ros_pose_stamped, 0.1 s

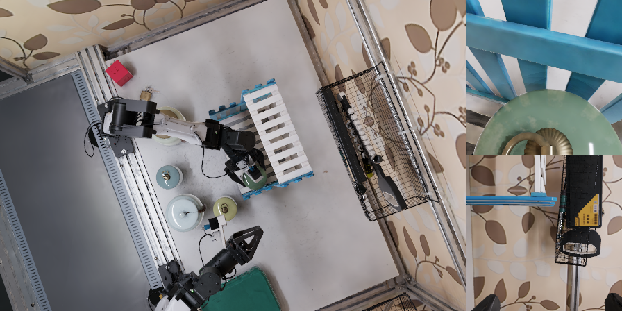R 331 -171 290, 94 34 -1, 1 1 100, 76. L 387 -26 86, 22 -80 -56, -96 -29 4, 80. Camera 326 3 1296, 2 5 -100, 93 -36 0
right_pose: {position: {x: 0.3309, y: -0.1707, z: 0.2902}, orientation: {x: 0.407, y: 0.583, z: 0.573, w: 0.407}}
right_gripper: {position: 0.0764}
left_pose: {position: {x: 0.3866, y: -0.0258, z: 0.0862}, orientation: {x: 0.713, y: -0.519, z: 0.368, w: 0.293}}
left_gripper: {position: 0.0801}

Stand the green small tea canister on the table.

right_pose: {position: {x: 0.3307, y: -0.1708, z: 0.2905}, orientation: {x: 0.408, y: 0.584, z: 0.572, w: 0.406}}
right_gripper: {position: 0.0766}
left_pose: {position: {x: 0.3840, y: -0.0195, z: 0.1071}, orientation: {x: 0.702, y: -0.523, z: 0.383, w: 0.295}}
left_gripper: {position: 0.0392}
